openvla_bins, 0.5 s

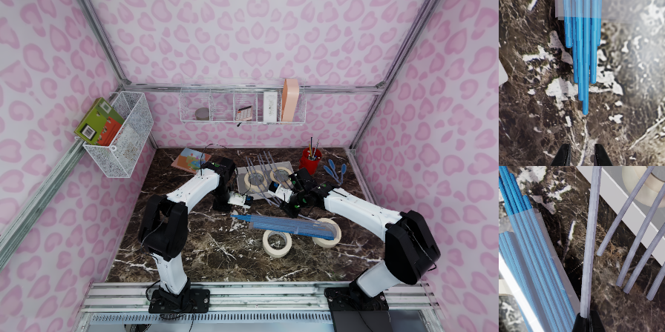R 132 167 844, -43 36 83, 50 -67 55, 2. L -88 177 856, 14 66 74, -14 75 -64, 19. Camera 871, 0 -64 -77

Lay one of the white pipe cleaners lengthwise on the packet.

160 156 105 129 109 106 0 128 128 128 128 128 128 50
